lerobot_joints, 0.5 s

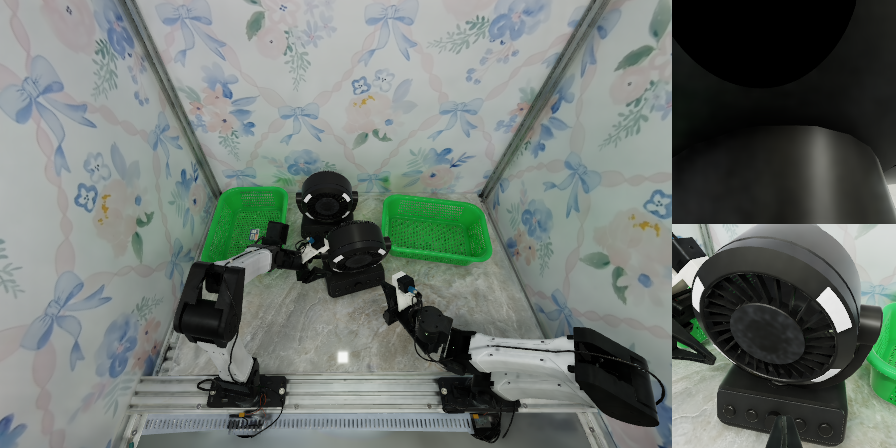R joints 63 65 15 39 34 6, 231 -60 181, 86 47 -17, 48 -88 -1, 0. L joints -10 98 54 -15 56 53, 332 106 118, 13 -87 -48, -98 -17 4, 64. Camera -114 76 882, 63 0 -78, 0 -100 0
{"right_j1.pos": 63.3, "right_j2.pos": 65.1, "right_j3.pos": 15.3, "right_j4.pos": 39.1, "right_j5.pos": 34.3, "right_j6.pos": 6.3, "right_grip.pos": 0, "left_j1.pos": -9.8, "left_j2.pos": 98.4, "left_j3.pos": 53.9, "left_j4.pos": -15.5, "left_j5.pos": 55.8, "left_j6.pos": 52.9, "left_grip.pos": 69}

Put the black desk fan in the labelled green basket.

{"right_j1.pos": 63.3, "right_j2.pos": 65.1, "right_j3.pos": 15.3, "right_j4.pos": 39.2, "right_j5.pos": 34.3, "right_j6.pos": 6.4, "right_grip.pos": 0, "left_j1.pos": -9.6, "left_j2.pos": 96.8, "left_j3.pos": 54.2, "left_j4.pos": -15.0, "left_j5.pos": 54.3, "left_j6.pos": 52.5, "left_grip.pos": 57}
